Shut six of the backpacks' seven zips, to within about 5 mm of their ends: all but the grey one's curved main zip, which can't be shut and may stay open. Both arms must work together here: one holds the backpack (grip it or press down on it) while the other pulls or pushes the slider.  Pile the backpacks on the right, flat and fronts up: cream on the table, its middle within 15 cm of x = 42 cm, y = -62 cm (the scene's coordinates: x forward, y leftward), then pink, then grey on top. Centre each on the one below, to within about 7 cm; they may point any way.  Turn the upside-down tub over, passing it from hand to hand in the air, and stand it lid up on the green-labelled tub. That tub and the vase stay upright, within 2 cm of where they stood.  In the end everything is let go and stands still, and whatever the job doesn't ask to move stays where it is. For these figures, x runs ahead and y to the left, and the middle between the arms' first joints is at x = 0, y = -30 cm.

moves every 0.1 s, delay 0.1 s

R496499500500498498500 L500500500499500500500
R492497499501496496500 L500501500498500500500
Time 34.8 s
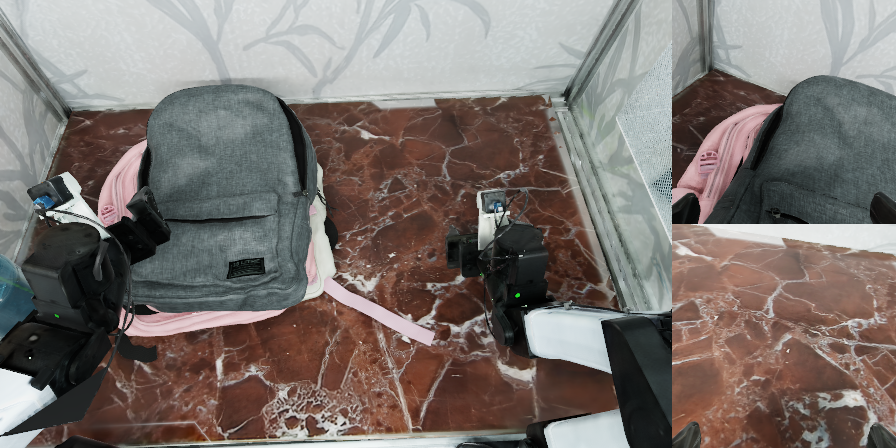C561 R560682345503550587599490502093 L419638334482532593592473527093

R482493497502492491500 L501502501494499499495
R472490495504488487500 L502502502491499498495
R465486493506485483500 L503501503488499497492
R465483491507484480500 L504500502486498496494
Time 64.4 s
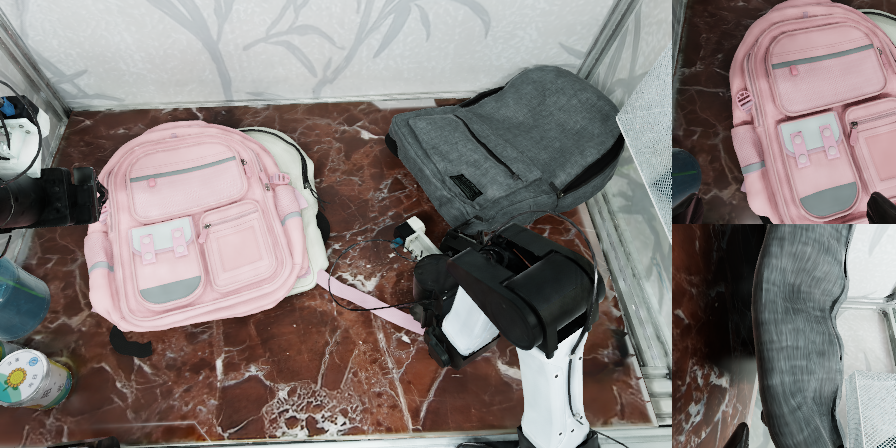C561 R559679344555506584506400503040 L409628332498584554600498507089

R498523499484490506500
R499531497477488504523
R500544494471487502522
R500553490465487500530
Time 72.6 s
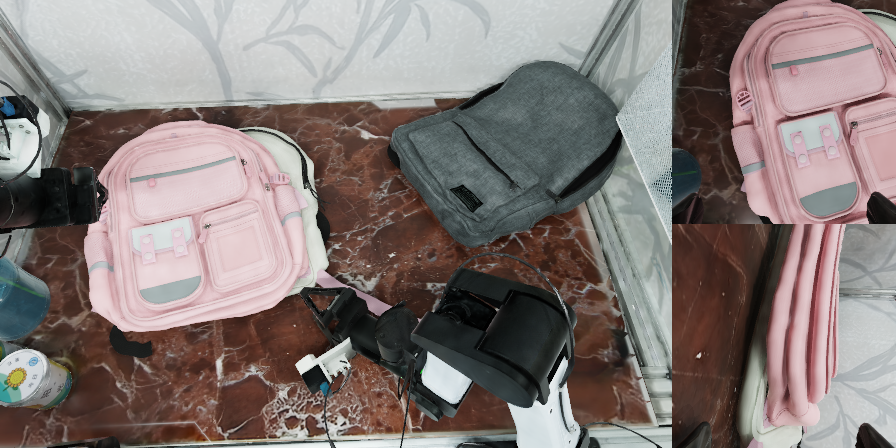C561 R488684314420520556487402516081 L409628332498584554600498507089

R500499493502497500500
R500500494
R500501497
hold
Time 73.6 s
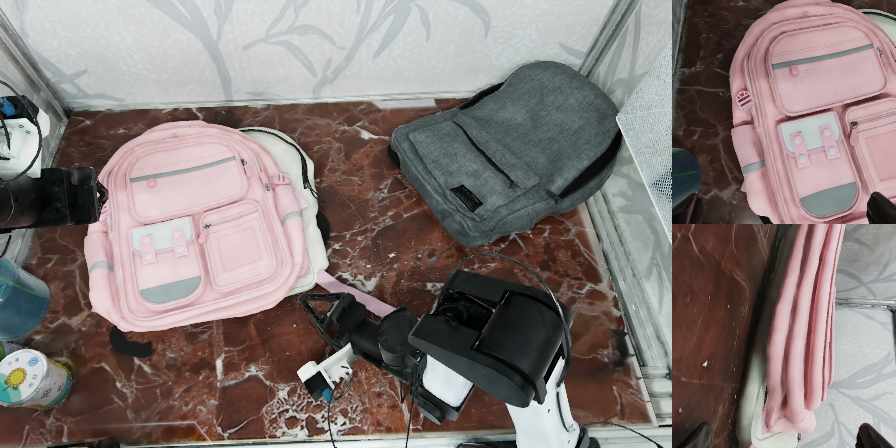C561 R487684311418519554486402513081 L409628332498584554600498507089

R475501504501517502500
R470502508500523502495
R472503512499528502495
R479505518498527501500
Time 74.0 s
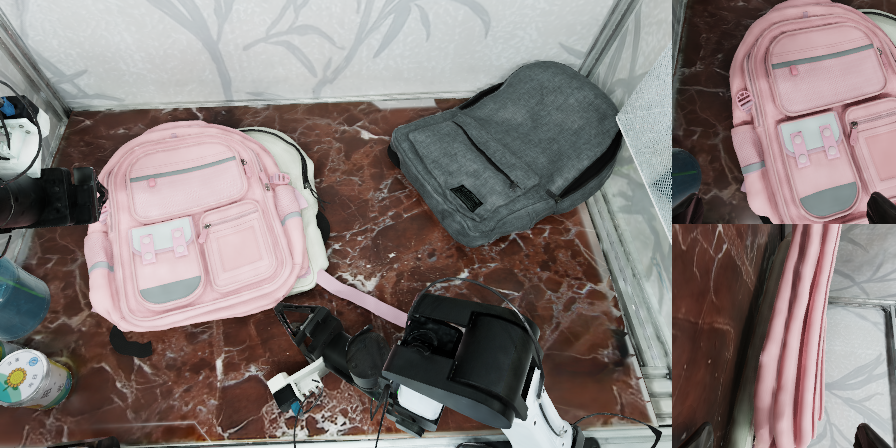C561 R475683307423513563491401510077 L409628332498584554600498507089

R486508521498525499500
R497511520497520497500
R499510520497514497500
R499509517497509497500
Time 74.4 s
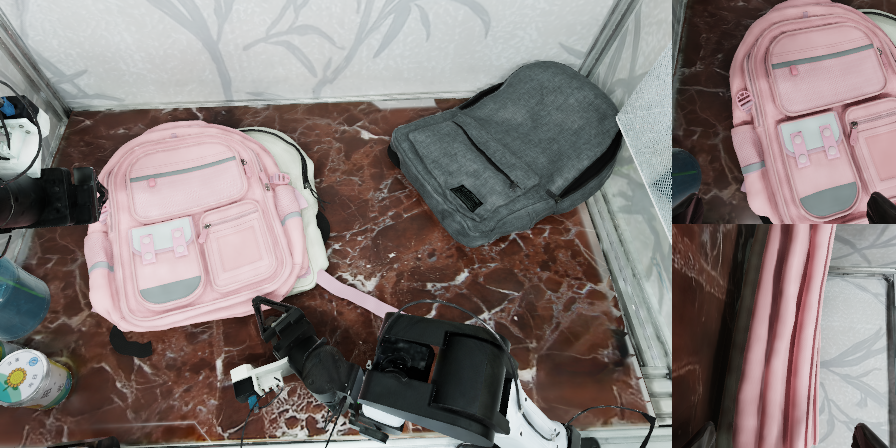C561 R470683311435512575494401511077 L409628332498584554600498507089

R497508516498506498500
R496506515498505499500
R496506514498504499500
R497504515498504499500
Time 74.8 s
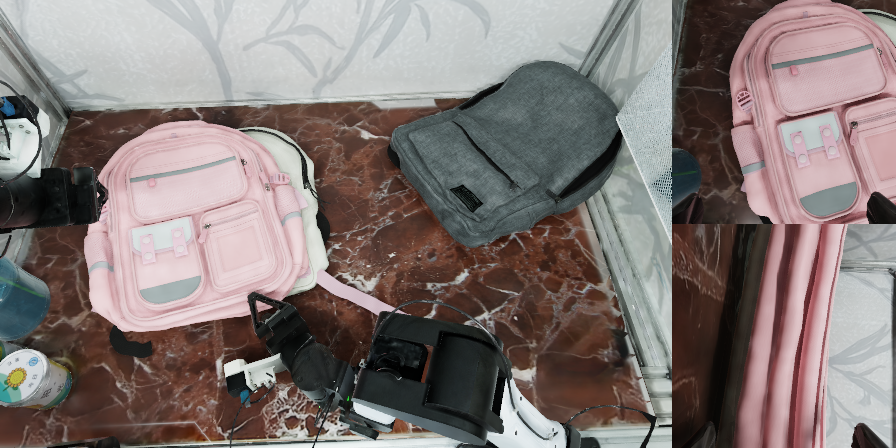C561 R467684312436513576493401511077 L409628332498584554600498507089

R497504516498504499500
R498504513498503499500
R498505512498503499500
R498505511498503498500
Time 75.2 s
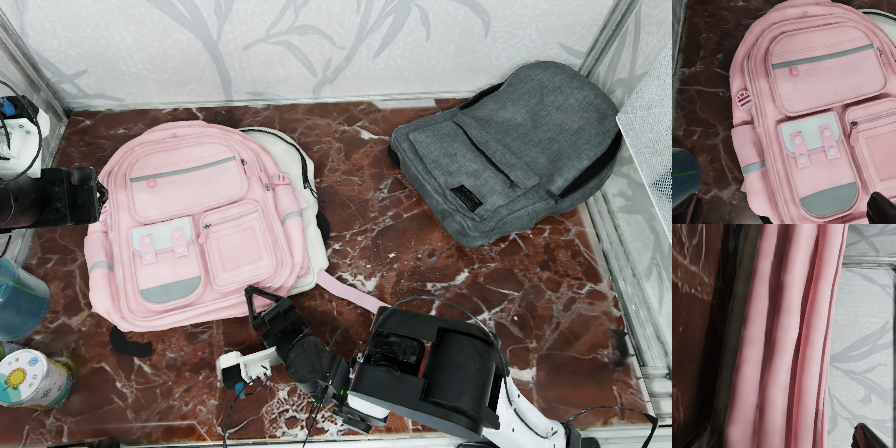C561 R466684315438513577494401511077 L409628332498584554600498507089

R499504510498503499460
R499504509498502499460
R501503508498502499460
R500499508499502500460
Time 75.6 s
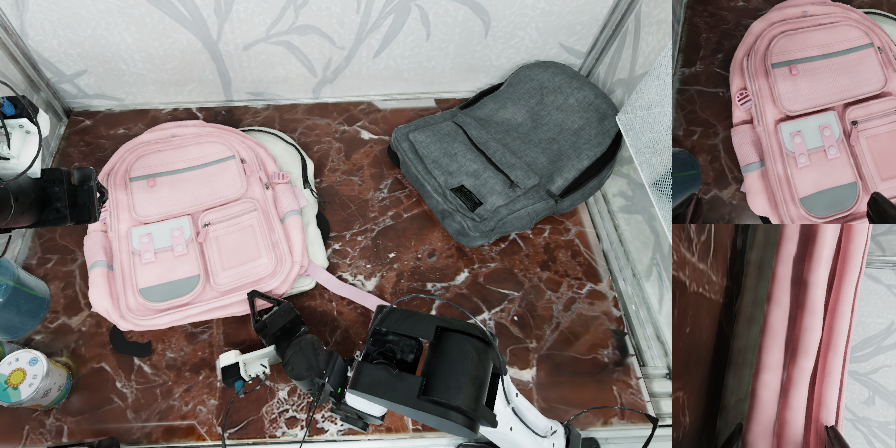C561 R466685315438515577492401512040 L409628332498584554600498507089

R500499507499502501461
R500499508499502501461
R500499507499502501461
R500500506
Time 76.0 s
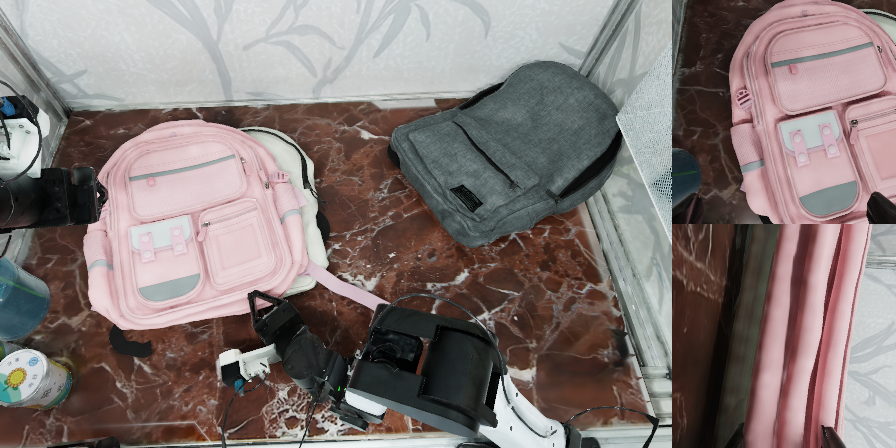C561 R465685316438515577492401512039 L409628332498584554600498507089

R501500503
R501501502
R502501502
R502501502
R502501501
R502501501
R502501501
R502501501
R502501501
R502501501
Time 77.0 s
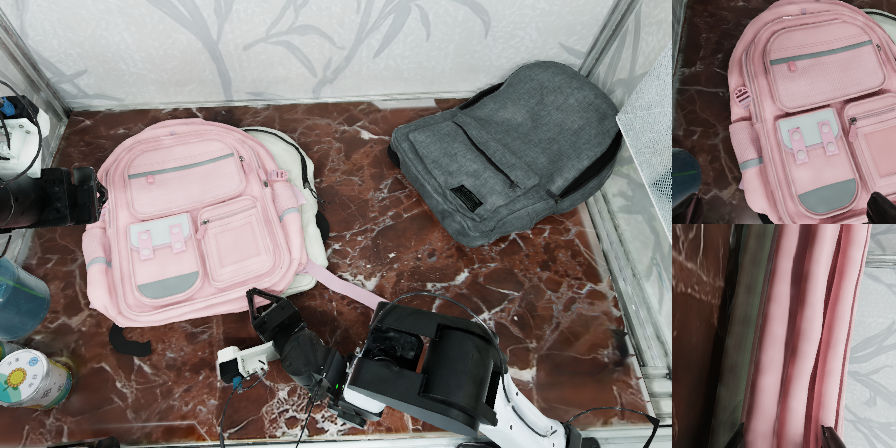C561 R465685317438515577493401513039 L409628332498584554600498507089

R502501501
R502501501
R503496499
R504491497
R511482488
R518474478
R524479468
R525487465
R516492471
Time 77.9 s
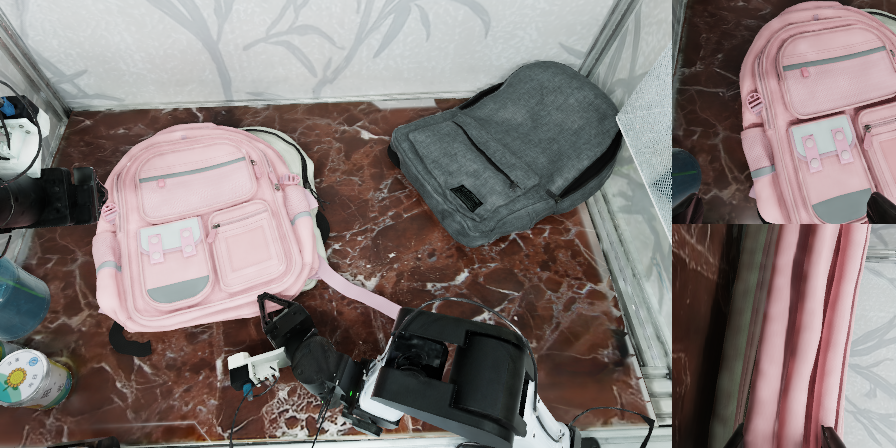C561 R472682311439517578491402515039 L409628332498584554600498507089

R510500481
R505506489
R503508492
R503508492
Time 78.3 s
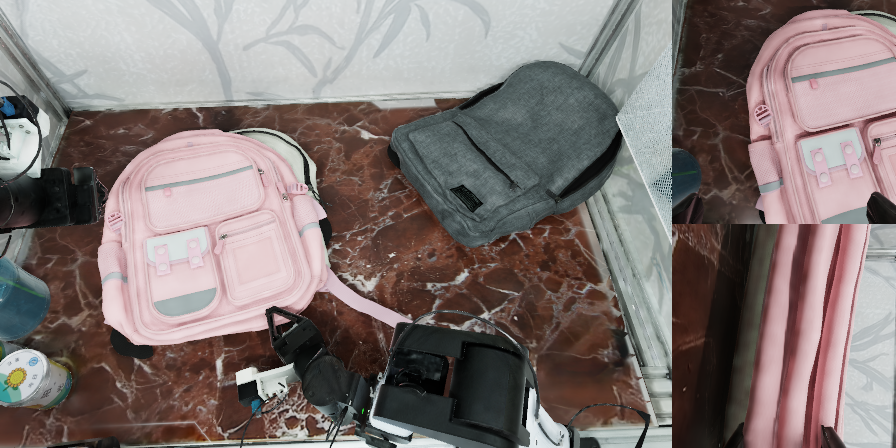C561 R474683308439515578493401514039 L409628332498584554600498507089

R503506493501500500537
R503504493500500499537
R503503493500500499532
R499501491501498498500
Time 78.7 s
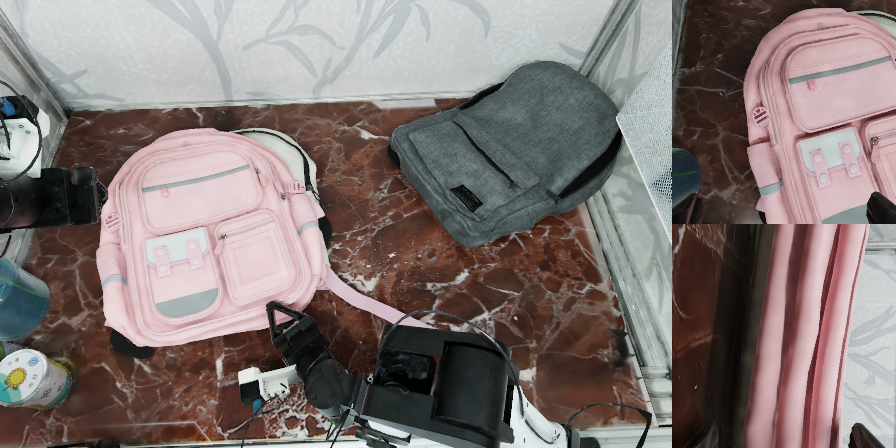C561 R475685308442515580496401515075 L409628332498584554600498507089

R498501490502496497500
R497501489502495497500
R496500490502495497500
R495498494502492498500
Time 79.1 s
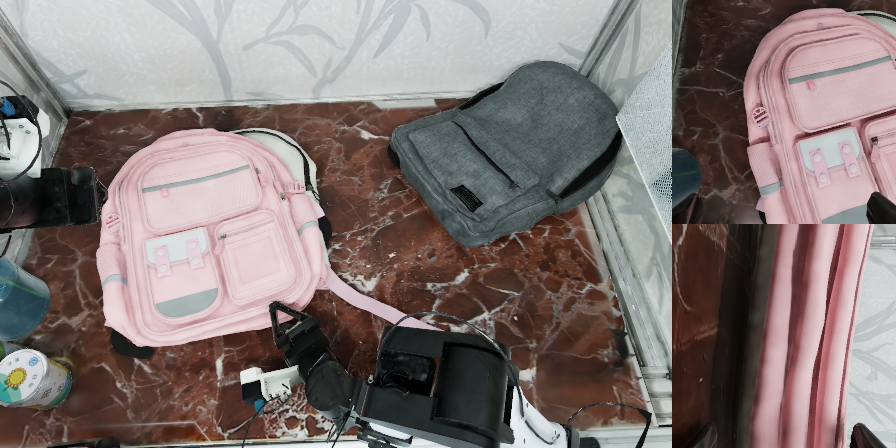C561 R476686307442516580494401515075 L409628332498584554600498507089

R495497500502490499500
R495497506501484500500
R495495510501481501500
R495495509501483501500
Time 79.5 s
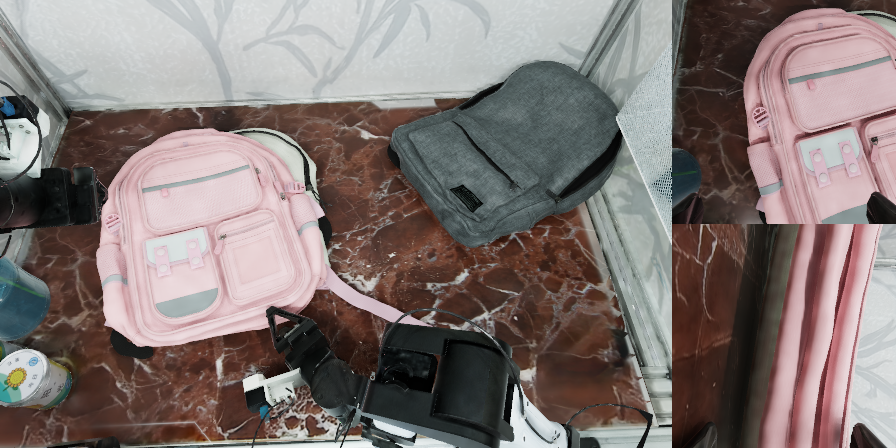C561 R476686309434517573491401514075 L409628332498584554600498507089

R492494504501482501500
R490494501502481501500
R491494501501480501500
R493494502502484502500
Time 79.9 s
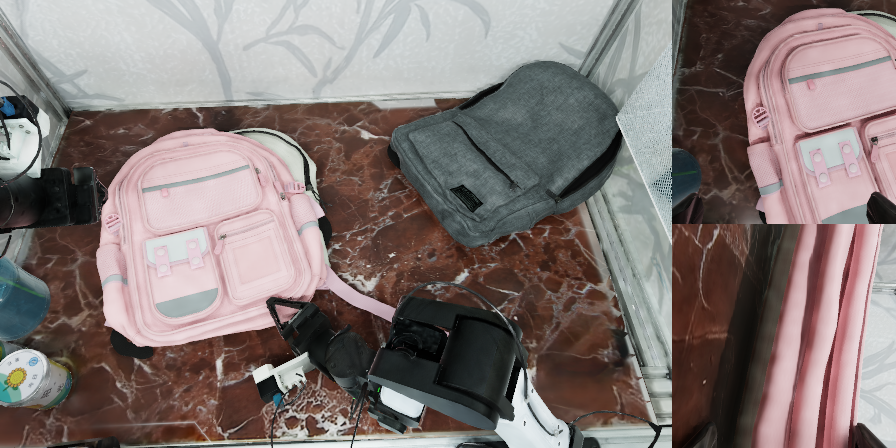C561 R475686312424517563489402514075 L409628332498584554600498507089

R493494502502484502500
R492493501502484502500
R492494500501488501460
R494495500501492501460
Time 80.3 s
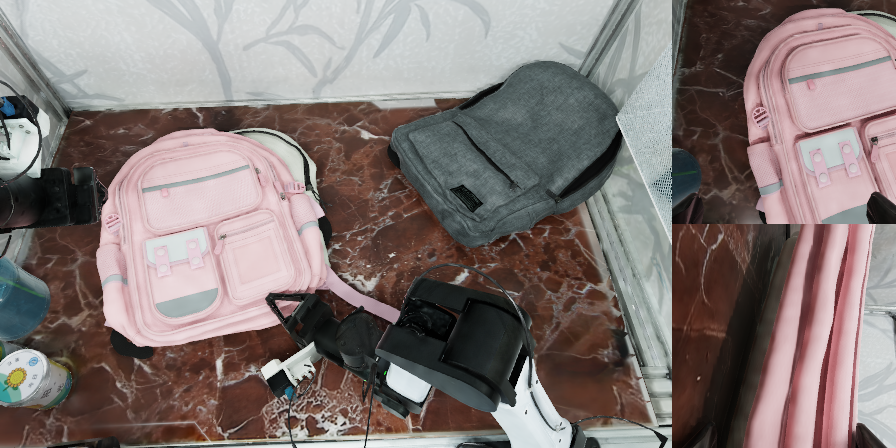C561 R474686314417517554488401513057 L409628332498584554600498507089

R494496498501494501460
R496500498501496499460
R496500498501496499460
R496500498501496499460
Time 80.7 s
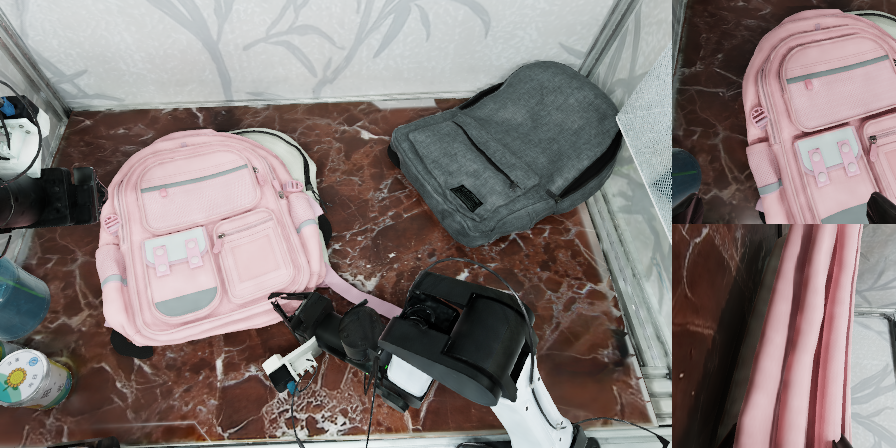C561 R474685314417515553490401513045 L409628332498584554600498507089

R496500497501496499460
R496500497501496499490
R497501497501497499490
R497501496501497499490
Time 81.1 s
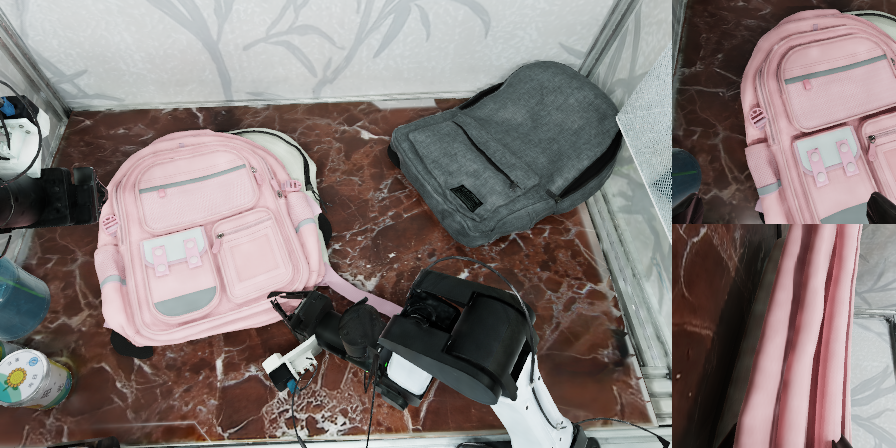C561 R474685315416515552490401513045 L409628332498584554600498507089

R498501496
R499501497
R499501497
R500501497
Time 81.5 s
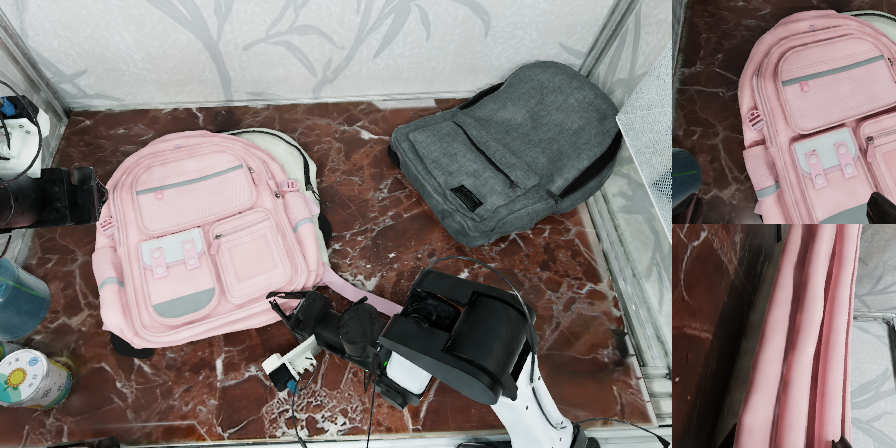C561 R473685314415515551490401512045 L409628332498584554600498507089

R500501498
hold
hold
hold
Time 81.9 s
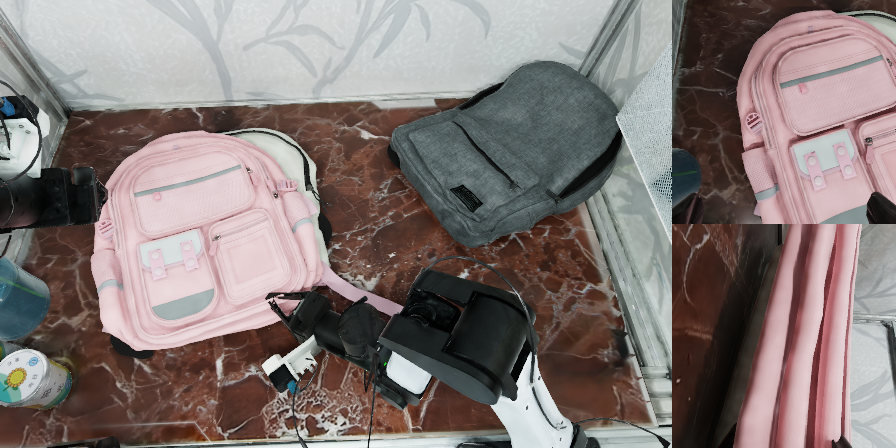C561 R473685314415515551489401512045 L409628332498584554600498507089

R500501499500500500530
R500501499500500500530
R500501499500500500526
R503499504498504501500
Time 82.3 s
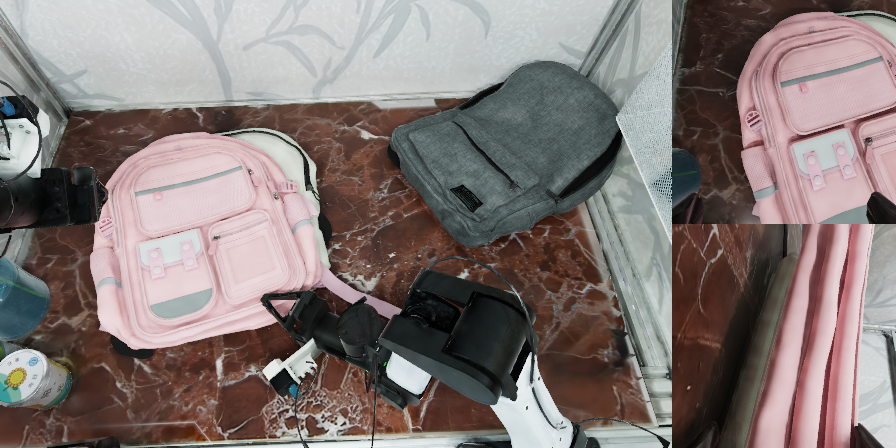C561 R472685312413516546487401509073 L409628332498584554600498507089

R505499508498506502500
R505499509498506502500
R507498510498506502500
R510498511498505502500
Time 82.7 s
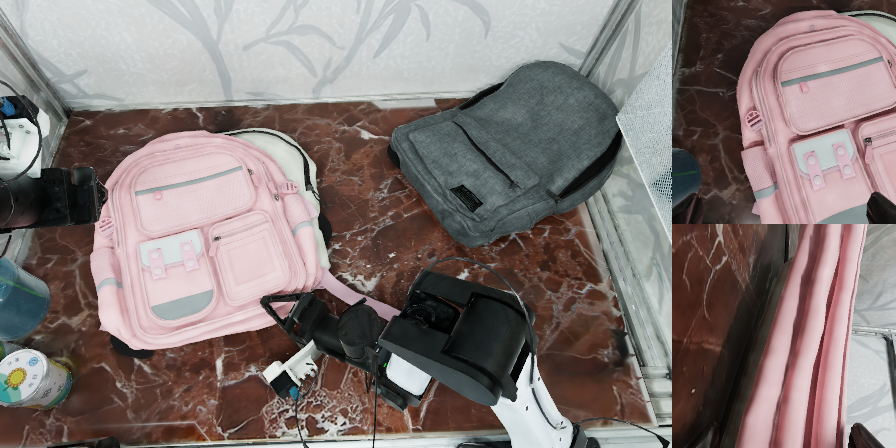C561 R472685312413516547487401510073 L409628332498584554600498507089

R510498513499503502500
R509497514
R508495515
R505495512
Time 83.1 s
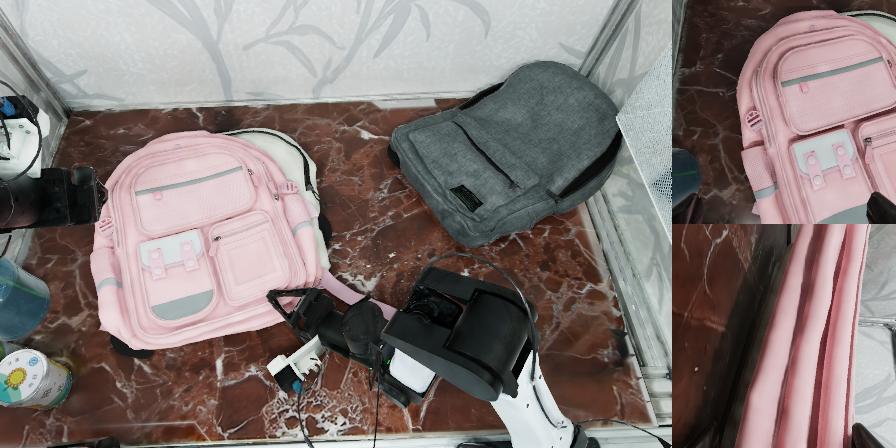C561 R475686316415517550487401512073 L409628332498584554600498507089

R502496508
R500496508
R499496509
R498495511
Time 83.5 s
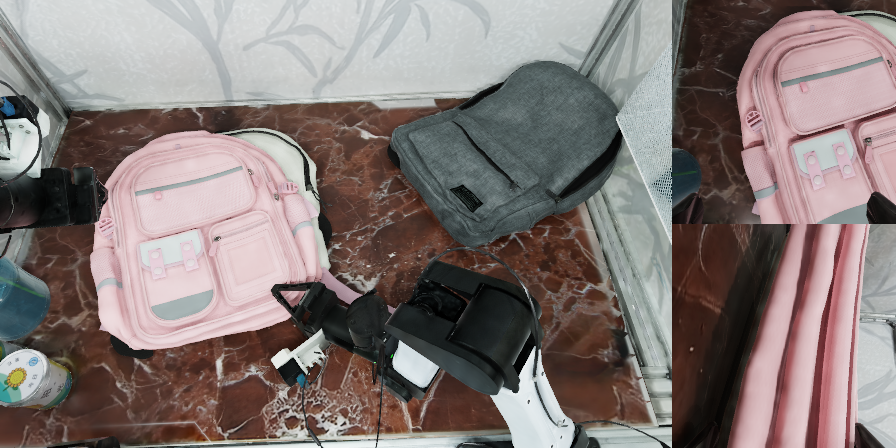C561 R476686317415517550488401512073 L409628332498584554600498507089

R498496509501499501460
R498497506500499501460
R498499504500499500460
R500507502498499497460
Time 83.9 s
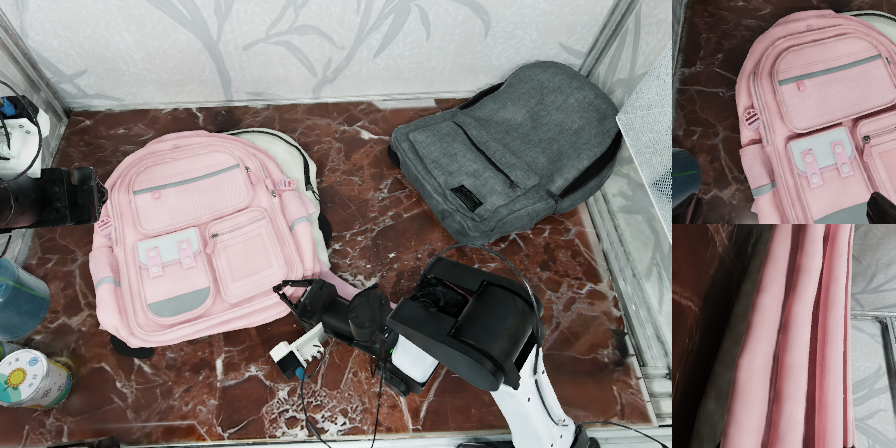C561 R475683319414512550492401510046 L409628332498584554600498507089

R501509502498499497460
R501509502498499496460
R500509501498500496460
R500509500498500496490
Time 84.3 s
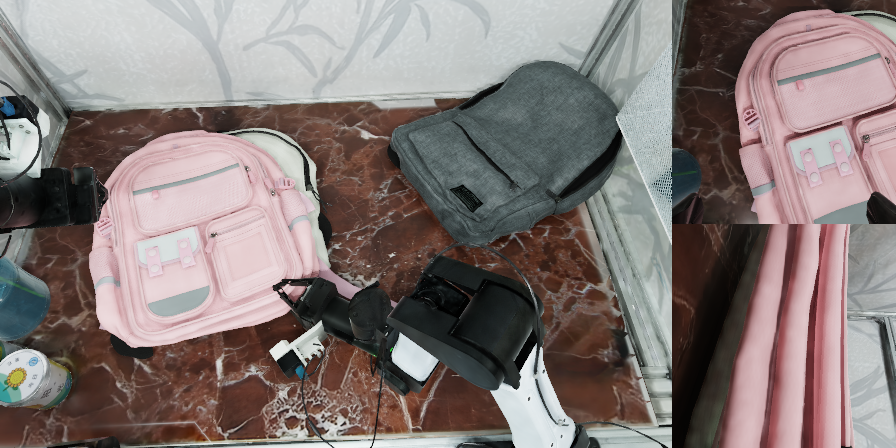C561 R475683320414512550492401510045 L409628332498584554600498507089

R501509500498500497490
R502509499498500497490
R502508499498500497490
R501507499498500497490
R502507499
R502507499
R502507499
R502506499
R502506499
R502507499
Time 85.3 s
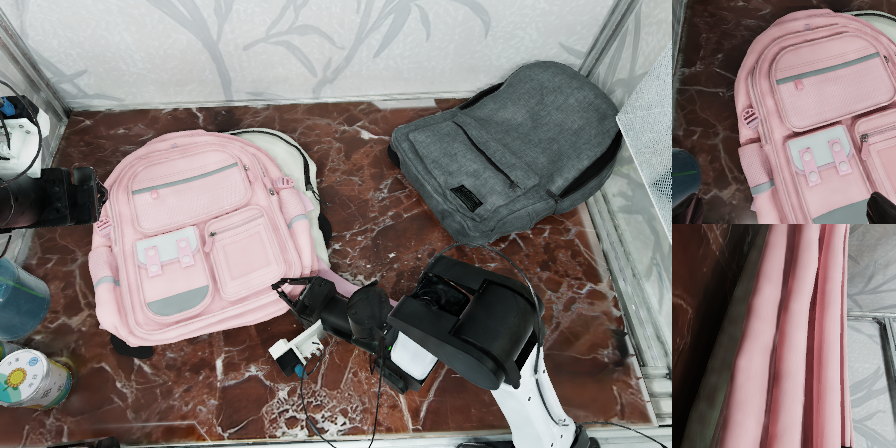C561 R475682320414512549492401509044 L409628332498584554600498507089

R501507499
R502507499
R501507499
R501503499499500499490
R501499499500500500490
R501487499502500503490
R501476498504501506490
R497469488506505508490
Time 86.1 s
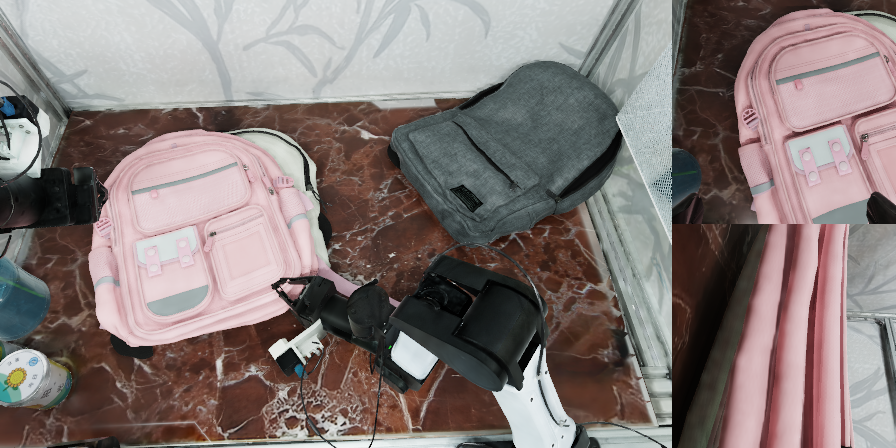C561 R475682320414513549491401509044 L409628332498584554600498507089

R492462480508510510490
R489465473509516511490
R487467470509520512490
R488469470509523512490 L507503501
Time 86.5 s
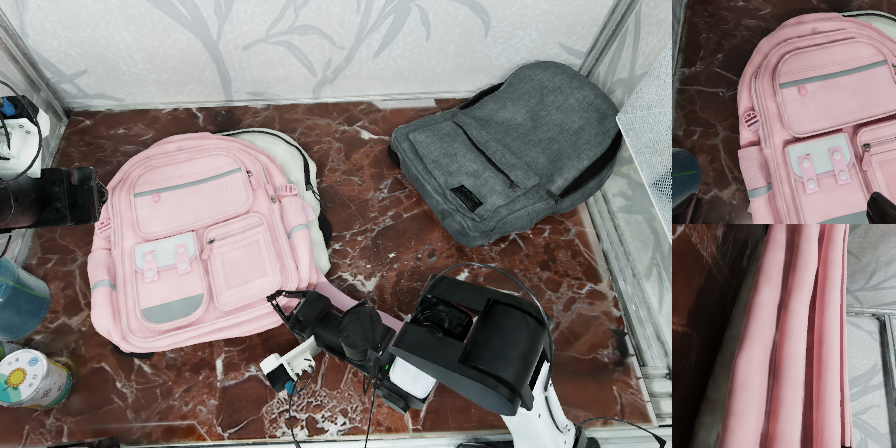C561 R473681311420513558490401509044 L409628332498584554600498507089

R489469470510524512490 L513507502501501500500
R491469473509523512490 L524515504502502500500
R492471477509523512490 L532520506503502500500
R495471482508521513490 L531516506504501500500
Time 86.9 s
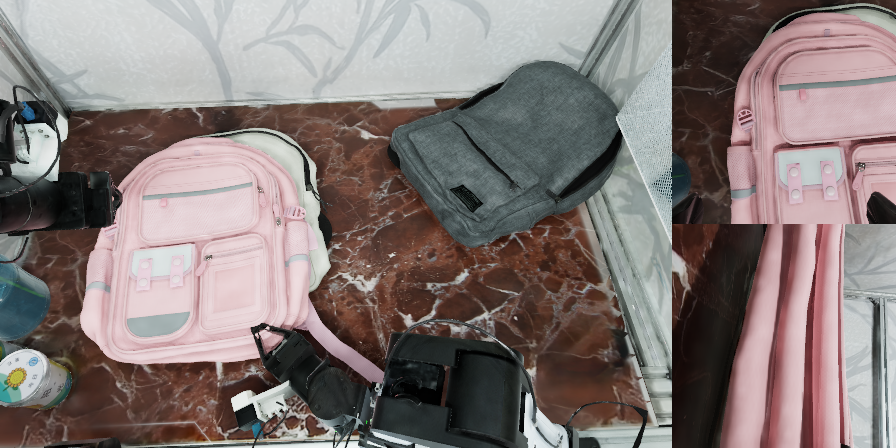C561 R468680298431510571490401505043 L416633333501585552600497502089

R496473482507521513490 L531512509506500500500
R496473481506521513490 L531512510507499500500
R497473480506522513490 L532514510507499500500
R499479485503520513490 L533515510507499500500
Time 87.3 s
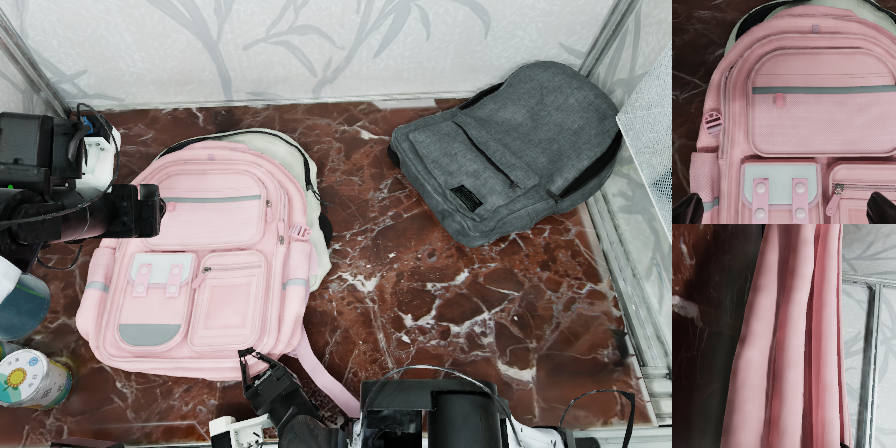C561 R465680289441507580490401501042 L428640334504584554600497497089

R503485491500517512490 L533514512507498500500
R505490496497515511490 L533516513507498500500
R507495500496513510490 L533519514506499500500
R508499502495511509490 L533522513505499500500
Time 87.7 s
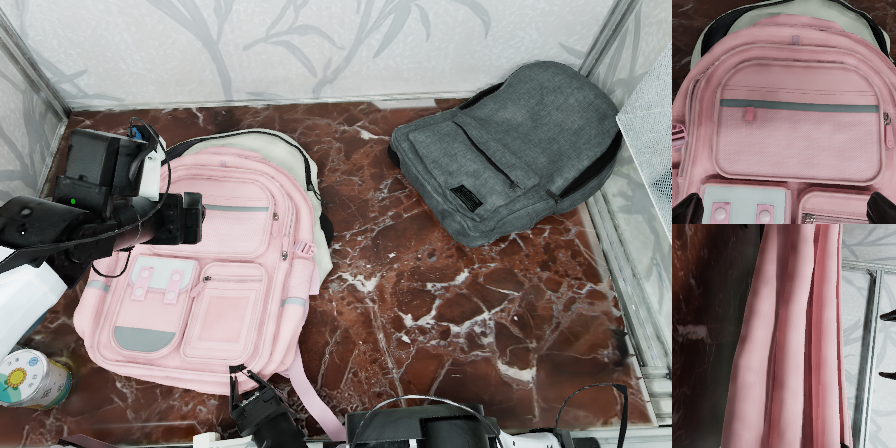C561 R462681285447507584493400504042 L440646336506582557600497493089

R509503504495510506490 L533521513505499500500
R510504505496509504490 L534520513506499500500
R511506504497508502490 L535521513506499500500
R511509504498507500490 L534520513506499500500
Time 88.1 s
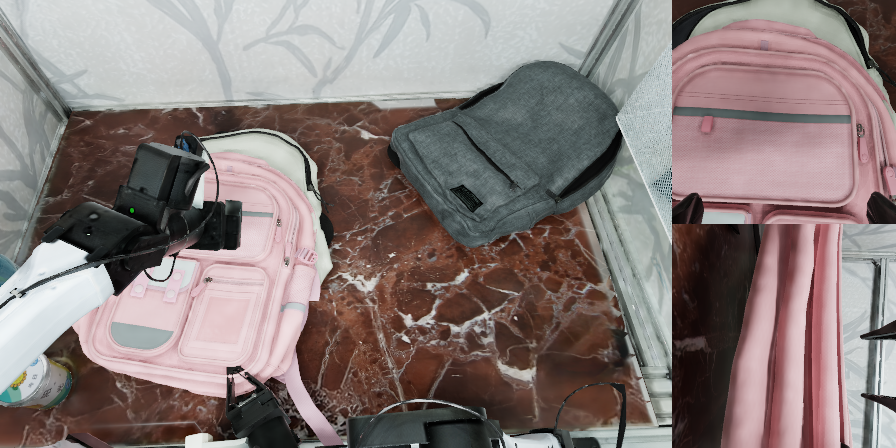C561 R462680284449509585497400508042 L452653339508581559599498490089

R512509503498506500490 L522513510505498500500
R512509503498506500490 L518511509505498500500
R512510503499506500490 L517509508504498500500
R512510503499506500490 L519512507504498500500
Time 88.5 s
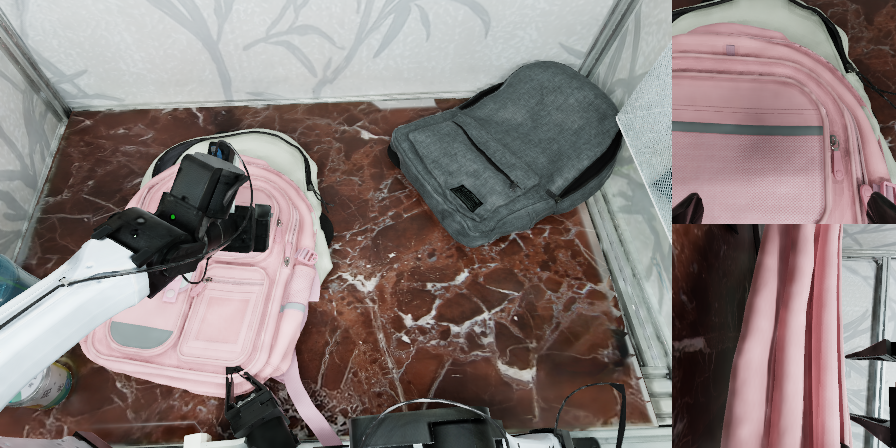C561 R462680284449509586497400509042 L459657342509579561599497488089

R512510503499506501490 L518513506
R511510503499506501490 L514510506503498501500
R510509503499505501490 L510507505503498501500
R510508503499505501490 L508506505503499501500
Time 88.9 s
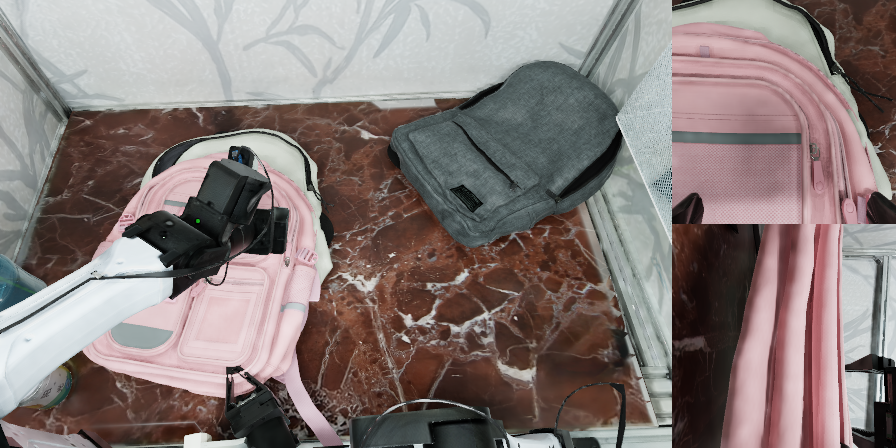C561 R462680284450509586497400509042 L465661342510578561599498487089

R510509503499505501490 L508504504503499500500
R509508503499505501490 L508505504
R509508503499505501490 L508506503
R509508503499505501490 L507507503
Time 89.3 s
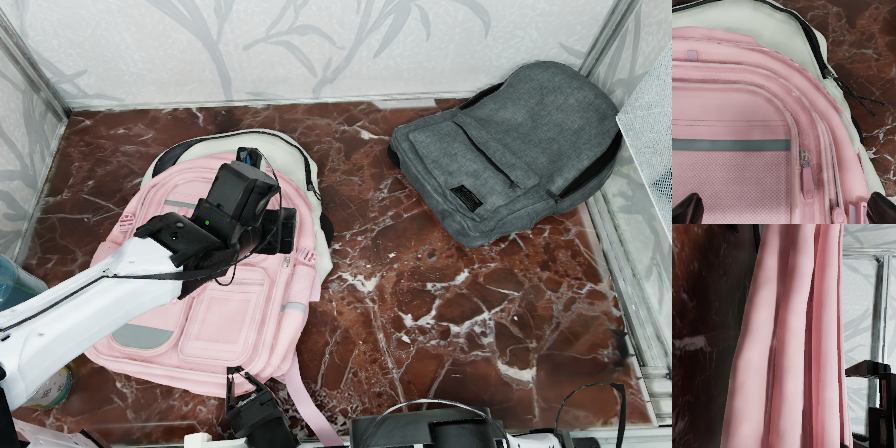C561 R462680284450509586497400509042 L467662343511577562599497486089

R509508503499505501490 L504504502
R509508503499505501490 L503501503
R509508503499505501490 L501499503
R509508503499505501490 L501500502
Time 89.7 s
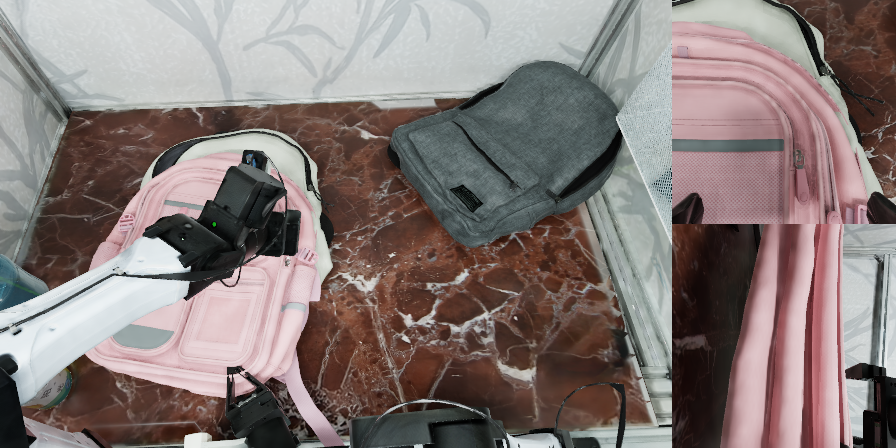C561 R462680284450509586497400509042 L468664343511578562599497486089

R509508503499504501490 L501500502
R509508503499504500490 L501500502
R509508503499504501490 L501500502
R508507503499504501490
R508507503499504501490
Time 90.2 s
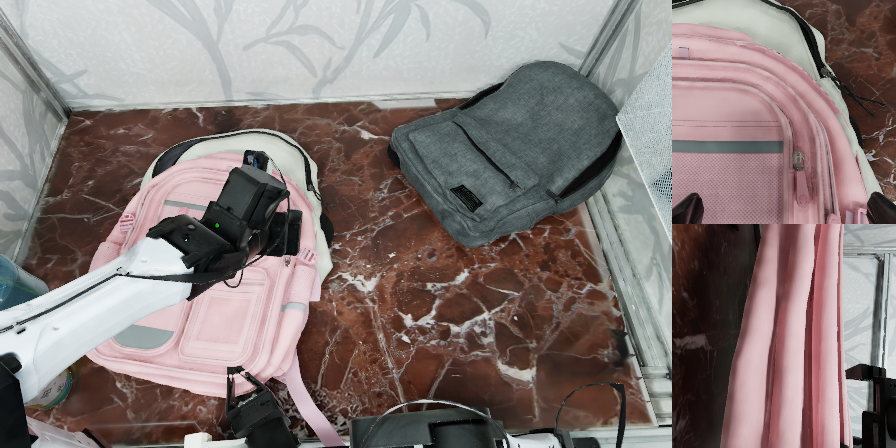C561 R462680284450509586497400509042 L468664344509577563599498488089

R508507503499504501490 L500498501
R508507503499504501490 L501498501
R508507503499504501490
R508507503499504501490
R508507503499504501490
R508507503499504501490
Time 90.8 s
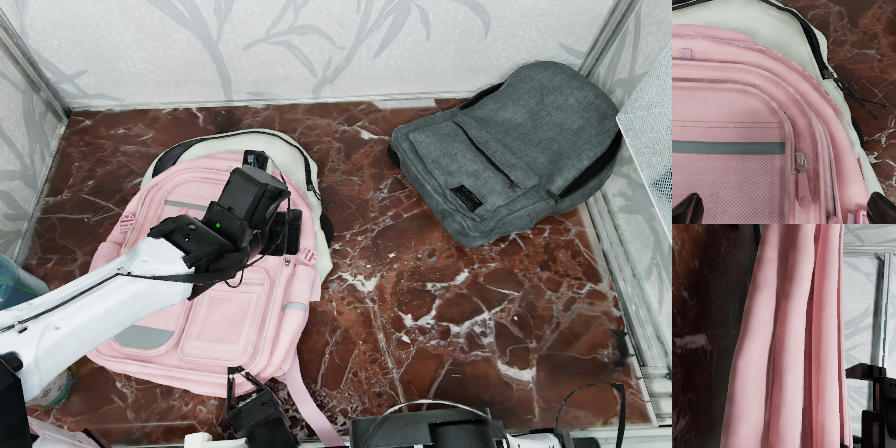C561 R462680284450509586497400509042 L468664344509577563599499488089

R508507503499504501490
R508507503499504501490
R508507503499504501490
R508507503499504501490 L501503500501500500495
R508507503499504501490 L502506500503500499495
R508507503499504501490 L503512501505498499492
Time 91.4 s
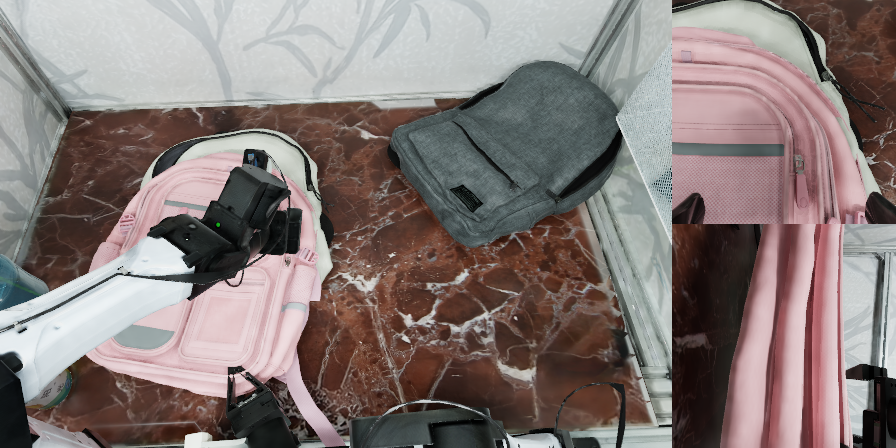C561 R462680284451509586497400509042 L469663344510576565599498488085

R507507503499504501490 L503520500507497498492
R507507503499504501490 L502525500508496498492
R508507503499504501490 L502525502509495497492
R508508503499504501490 L502520504510495497492
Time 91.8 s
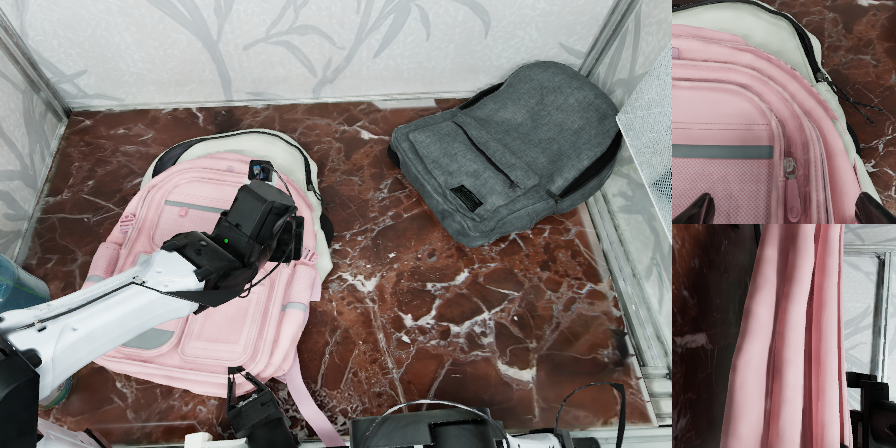C561 R462680284451509587497400509042 L471670344509572569599497489074

R508508503499504501490 L502516505510495497492
R508507503499504501490 L502513504509496497492
R508507503499503501490 L500509503507497497492
R508507503499504501490 L498508502505497498492
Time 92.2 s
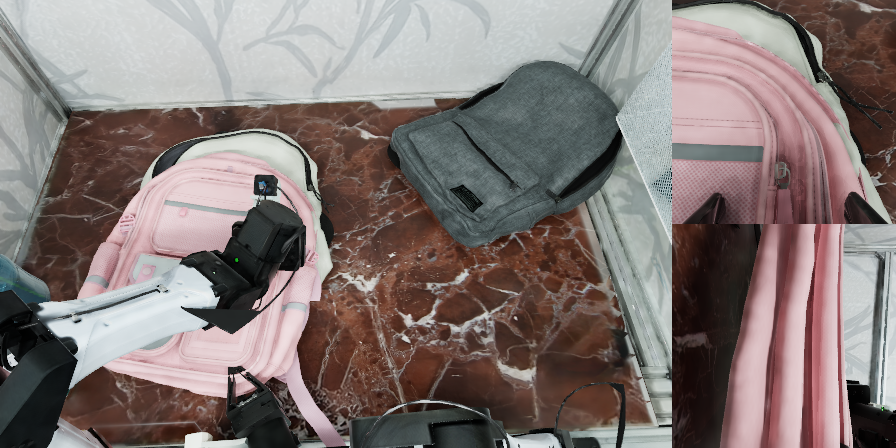C561 R462680284451509587497400509042 L472674345509566575600496492062

R507507503499503501490 L497508501503498499492
R507507503499503501490 L496512499501498500492
R507507503499503501490 L496515497500499501492
R507507503499503501490 L495515495500499501492
